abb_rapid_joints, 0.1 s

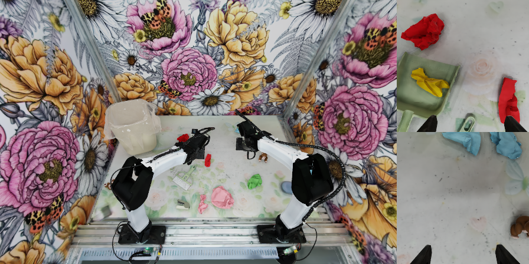R joints 21 100 73 -37 17 25, 405 -199 120, 50 -11 -86, -14 -99 5, 63. L joints -38 101 70 -27 -19 -27, 377 77 117, 60 -6 -80, -9 -100 0, 67. Camera -128 56 880, 64 0 -77, 0 -100 -1
T_ROB_R: MoveAbsJ [21.0,100.0,72.9,-36.6,16.6,24.9], vmax, fine, tool0;
T_ROB_R: g_MoveTo 63.0;
T_ROB_L: MoveAbsJ [-37.6,100.8,70.1,-26.6,-19.3,-27.3], vmax, fine, tool0;
T_ROB_L: g_MoveTo 66.5;

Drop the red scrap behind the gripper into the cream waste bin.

T_ROB_R: MoveAbsJ [13.4,97.0,73.3,-38.7,11.8,16.9], vmax, fine, tool0;
T_ROB_R: g_MoveTo 63.6;
T_ROB_L: MoveAbsJ [-41.1,109.8,82.2,-40.9,-15.5,-32.2], vmax, fine, tool0;
T_ROB_L: g_MoveTo 64.0;
